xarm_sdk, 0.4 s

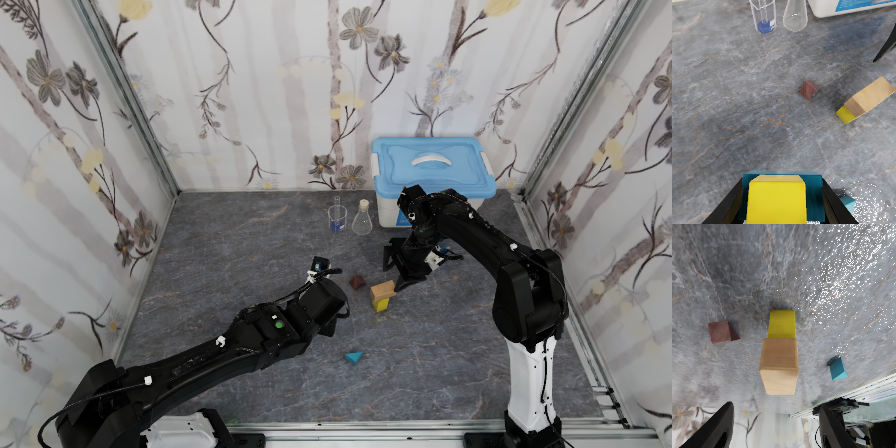R 349 -79 124, -16 39 -91, -94 -35 1, 58. L 263 93 160, 68 -18 -71, -25 -97 0, 50. Camera -124 61 905, 63 0 -77, 0 -100 0
right.set_servo_cartesian([349.0, -78.7, 123.7, 179.2, 24.8, -69.9])
right.set_gripper_position(522)
left.set_servo_cartesian([263.0, 92.8, 160.2, 179.8, -44.4, -14.6])
left.set_gripper_position(447)

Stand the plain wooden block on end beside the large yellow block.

right.set_servo_cartesian([344.0, -69.7, 81.7, 179.6, 25.1, -69.5])
right.set_gripper_position(529)
left.set_gripper_position(390)
